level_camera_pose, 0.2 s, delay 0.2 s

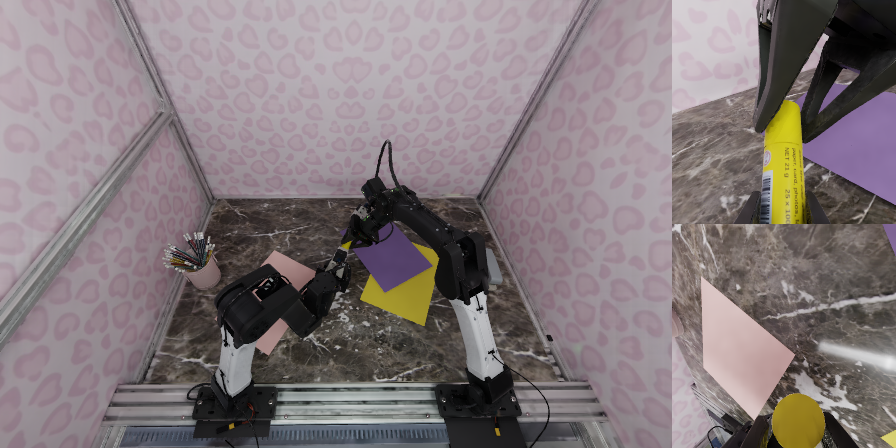R 47 724 533, -60 79 -6, 80 60 -8, 27. L 21 750 486, 32 17 93, 92 16 -35, 25. Camera 847, 1 76 65, 100 -1 0
R512681383440579494580560492027 L505688372532517593592516465025

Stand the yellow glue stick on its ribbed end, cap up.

R512682384440580495580559490000 L506688371533517593592516465000
